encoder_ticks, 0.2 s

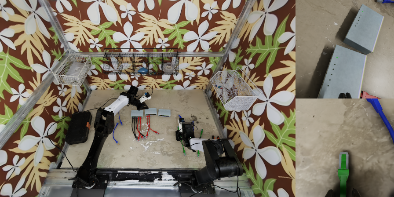R joints 8 88 25 13 1 0, 325 -255 14, 62 8 -78, 13 -99 0, 24. L joints -21 149 131 -44 41 31, 506 -7 67, 7 -73 -68, -90 -33 27, 0. Camera -97 -48 886, 65 4 -76, 4 -100 -2
2134,3051,2334,2191,2063,2048,24,1810,3738,3538,1542,2512,2406,0

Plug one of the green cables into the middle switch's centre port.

2136,3067,2336,2219,2070,2060,25,1809,3737,3540,1539,2510,2405,0
